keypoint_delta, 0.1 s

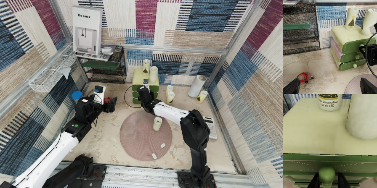R 40 625 586, 4 37 93, 100 -2 -3, 28. L -181 525 441, 32 22 92, 95 0 -33, 86. Camera 817, 1 75 66, 100 -1 0

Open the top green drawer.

R498496495513497501496498499 L500500500504500499496500502
